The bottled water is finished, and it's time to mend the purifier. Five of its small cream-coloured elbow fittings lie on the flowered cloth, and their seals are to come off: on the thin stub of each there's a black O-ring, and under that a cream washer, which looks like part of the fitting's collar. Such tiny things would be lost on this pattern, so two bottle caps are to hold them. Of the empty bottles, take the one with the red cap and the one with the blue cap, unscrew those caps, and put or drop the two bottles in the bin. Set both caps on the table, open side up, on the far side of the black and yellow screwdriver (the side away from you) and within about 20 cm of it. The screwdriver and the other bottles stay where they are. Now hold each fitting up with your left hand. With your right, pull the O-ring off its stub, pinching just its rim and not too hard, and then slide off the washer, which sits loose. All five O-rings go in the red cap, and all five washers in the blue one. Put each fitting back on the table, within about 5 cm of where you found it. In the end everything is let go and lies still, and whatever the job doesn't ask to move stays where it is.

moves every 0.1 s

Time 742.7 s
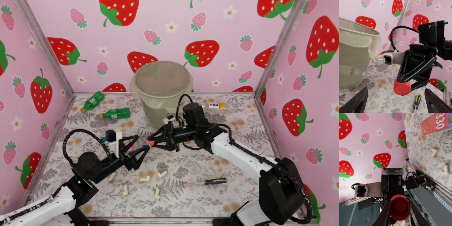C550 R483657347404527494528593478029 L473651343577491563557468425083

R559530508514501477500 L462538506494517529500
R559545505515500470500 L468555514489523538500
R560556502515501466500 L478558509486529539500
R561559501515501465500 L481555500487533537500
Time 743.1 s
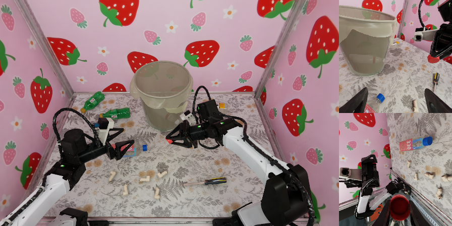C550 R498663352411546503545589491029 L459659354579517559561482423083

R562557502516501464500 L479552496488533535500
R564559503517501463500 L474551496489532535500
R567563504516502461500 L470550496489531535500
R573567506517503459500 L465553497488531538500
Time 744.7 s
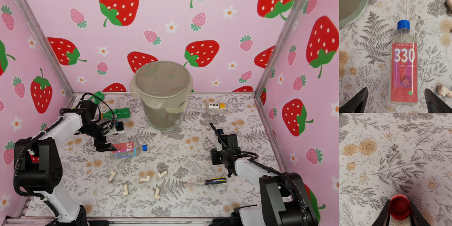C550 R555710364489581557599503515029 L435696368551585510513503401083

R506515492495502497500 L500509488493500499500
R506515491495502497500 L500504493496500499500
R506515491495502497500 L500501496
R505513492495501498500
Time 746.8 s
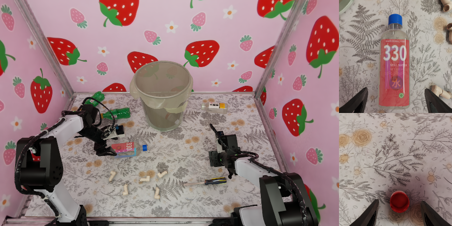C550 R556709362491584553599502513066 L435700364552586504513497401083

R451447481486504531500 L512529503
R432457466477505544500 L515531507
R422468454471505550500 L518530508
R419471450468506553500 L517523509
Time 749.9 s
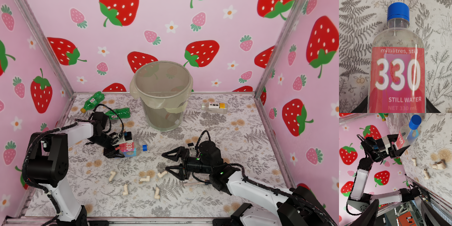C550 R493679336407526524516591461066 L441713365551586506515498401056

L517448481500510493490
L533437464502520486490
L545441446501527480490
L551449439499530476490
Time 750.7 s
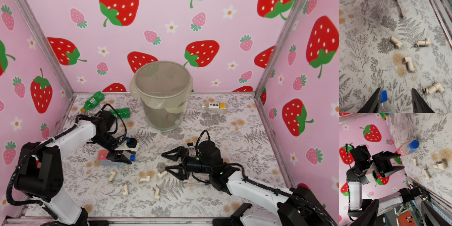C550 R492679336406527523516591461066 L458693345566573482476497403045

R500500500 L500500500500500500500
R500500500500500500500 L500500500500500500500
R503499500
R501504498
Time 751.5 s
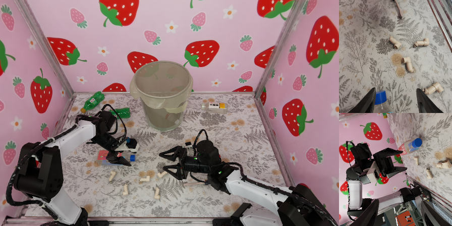C550 R491677335406526523516591463066 L458693345566573482476498403060

R501506499 L444500516502489517517
R501505499 L426499523503486522500
R501505499 L423503522504486525500
R500505499 L426508518503488525500
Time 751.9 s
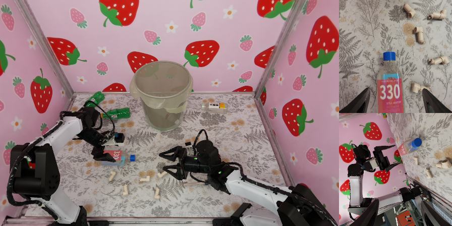C550 R491678335406526523516591462066 L439694352554584493491498400077

R500504499 L441512511502491521500
R501503499 L454511509501494517500
R501502499 L471507507501497511500
L484504506501499506500
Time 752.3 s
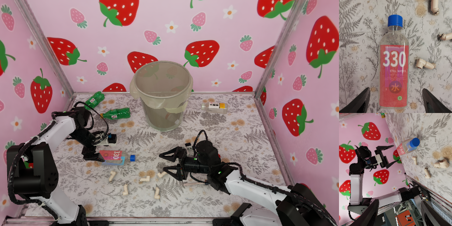C550 R491679335406527522517591462066 L425698355540592497500497400077

L490500505502499504500
L493498505502499502500
L494497505
L494497504
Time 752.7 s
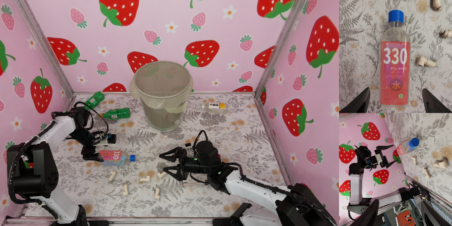C550 R491679335406527522517591461066 L423698355538593498500497400077

L495497504
L497498503
hold
hold
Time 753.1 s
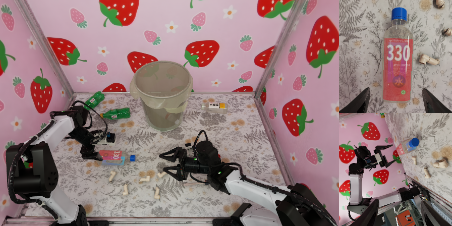C550 R491679335406527522517591461066 L422698356537593499500499400077

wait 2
L503507499
L505514499500501500500
L509525498
L512535495
L514537495
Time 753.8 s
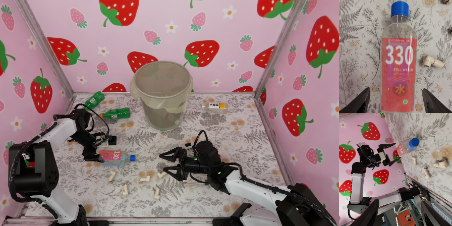C550 R491679335406527522517591461066 L423704356537593499499499400077

L515535498
L512527500
L510522500
L507514499
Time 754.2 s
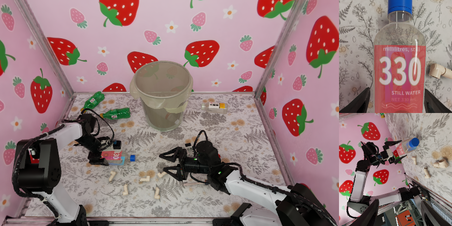C550 R491679335406527522517591461066 L426711356537593500499500400077

L506510497
L505507496
L505507494
L505507492497500500500
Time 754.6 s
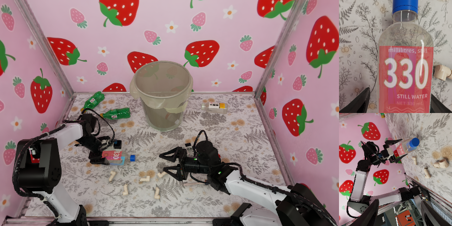C550 R491679335406527522517591461066 L426711358537593501499502400077

L505507492497500500500
L504505493
L502503496
L501501498
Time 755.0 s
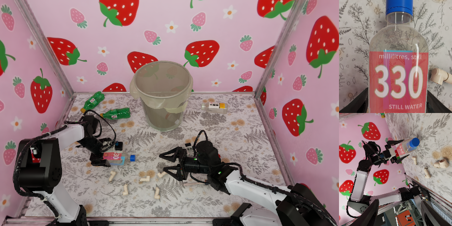C550 R491679335406527522517591462066 L427713356537593499499499400077

hold
hold
hold
hold
L500500500500500500468
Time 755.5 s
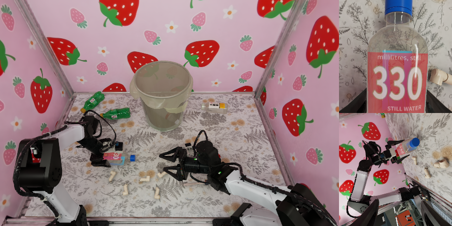C550 R491679335406527522517591462066 L427713355537593499500499400077

L500500500500500500468
L500500500500500500482
L500500500500500500490
L500500500500500500490
L500500500500500500490
L500483500
L500467500
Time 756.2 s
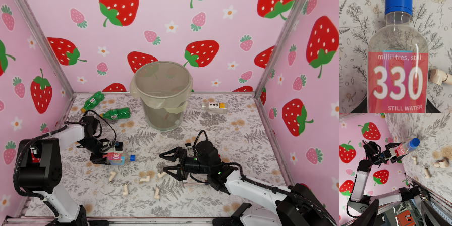C550 R491679335406527522517591462066 L427712355537593498500498400055

L518450490499506493490
L536438482500511487490
L552442470499516481490
L559450463498519477490
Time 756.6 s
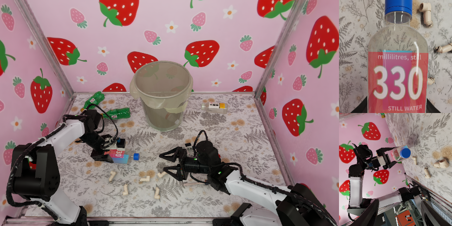C550 R491679335406527522517591462066 L437699350543590493489498401055

R491501501 L550462468497516478490
R483503502501500500500 L541468476498513481490
R471506504501501499500 L526475487500508485490
R461506506502502499500 L516479494501504489490
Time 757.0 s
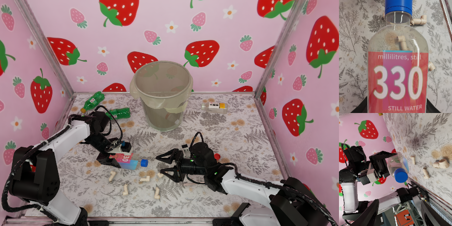C550 R486682334406529520520590461066 L447694343553583483477495403055

R458501512503503500500 L509481499502502492490
R460496517504504502500 L507482500503501493490
R468495517503504503500 L506483501503501494490
R475495514502504503500 L506483502504501494490
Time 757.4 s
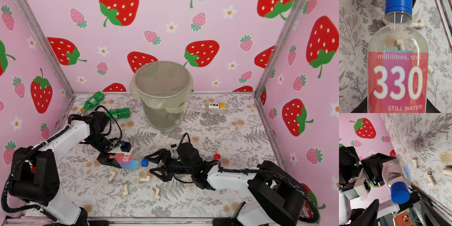C550 R476685336407530521520591463066 L448693342555582482476495403055

R484495510502503502500 L505485502503501495490
R489494507502503502500 L503491501502501496490
R492494506 L502496500
R493495505
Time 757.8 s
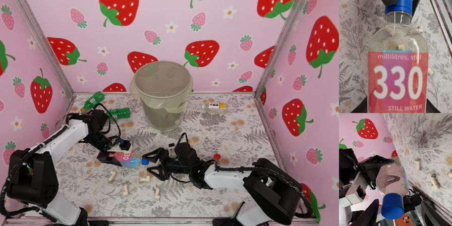C550 R474684337407528522519591464066 L449690342558580483474499403055

R493496504
R493497504
R494498503
R497499502
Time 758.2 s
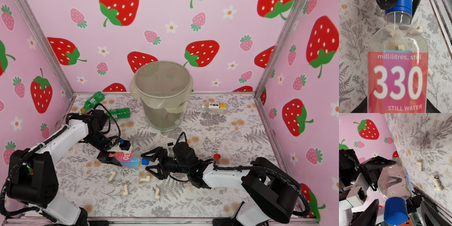C550 R473683338407527523518592464066 L449689342558580483474499403055

hold
hold
hold
hold
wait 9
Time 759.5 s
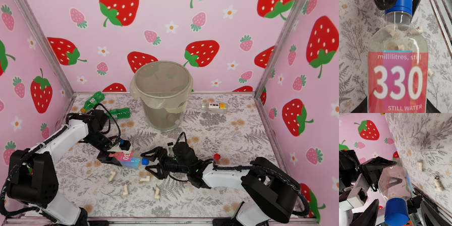C550 R472683338407527524518592464066 L449689342558580483474499403055

R502496499500500500460
R504492497500500500460
R504493497500500500470
R504495496499499499487
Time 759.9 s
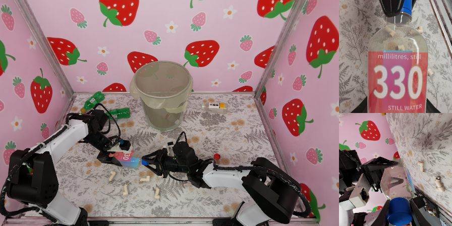C550 R472682339407527524517592464030 L449689342558579483474499403055

R504496497499499499488
R504496496499499500488
R504496496509497497490
R504496496518494495490
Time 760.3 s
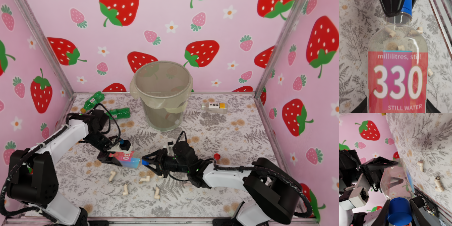C550 R473682339407528524519592467030 L449689342559579483474499403055

R503497497536489491490 L499501501
R503497497550485487490 L498502501
R503498497562481484490 L498502501
R503498498570479482490 L498502501
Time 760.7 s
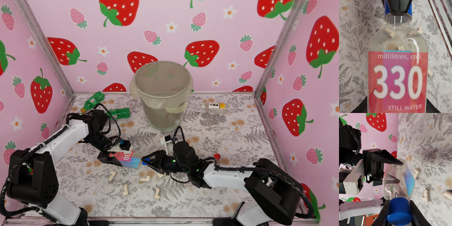C550 R473681340407528524532594512030 L450689342559579483474499403055

R503498497574478481490 L498502501
R503499497576477481490 L498502501
R503499497577477480490 L498502501
R503499497577477480490 L498502500
